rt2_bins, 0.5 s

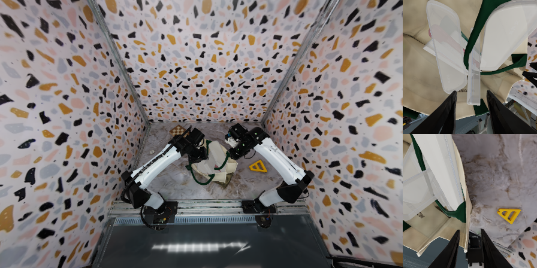R 228 -143 248, 16 9 -98, 50 -87 1, 36. L 213 41 238, 12 -47 -87, 4 -88 48, 48. Camera -131 66 885, 64 -2 -77, -1 -100 1

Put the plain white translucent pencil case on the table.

0 130 129 115 125 131 128 159 132 113 101 128 128 129 126
